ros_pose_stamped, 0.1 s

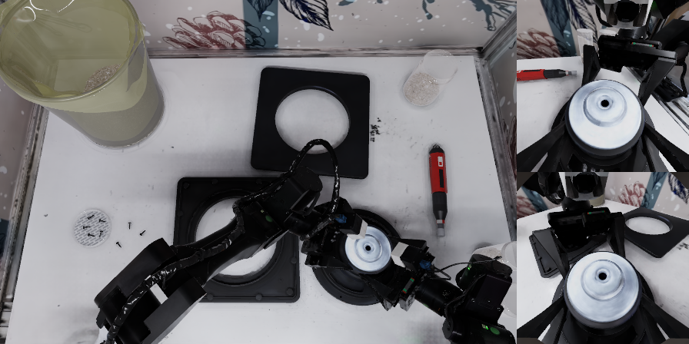R 214 -227 84, 56 70 -45, 76 -65 -6, 94. L 243 -175 82, -33 -87 -37, -94 32 10, 94. Camera 147 2 848, 31 1 -95, 0 -100 -1
right_pose: {position: {x: 0.2136, y: -0.2271, z: 0.0839}, orientation: {x: -0.779, y: -0.341, z: -0.466, w: 0.244}}
right_gripper: {position: 0.0935}
left_pose: {position: {x: 0.2432, y: -0.1750, z: 0.0824}, orientation: {x: 0.505, y: -0.657, z: 0.291, w: 0.478}}
left_gripper: {position: 0.0936}

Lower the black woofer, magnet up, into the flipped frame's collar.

right_pose: {position: {x: 0.2246, y: -0.2233, z: 0.1409}, orientation: {x: -0.739, y: -0.366, z: -0.509, w: 0.248}}
right_gripper: {position: 0.0523}
left_pose: {position: {x: 0.2468, y: -0.1783, z: 0.1405}, orientation: {x: 0.479, y: -0.662, z: 0.330, w: 0.473}}
left_gripper: {position: 0.0528}
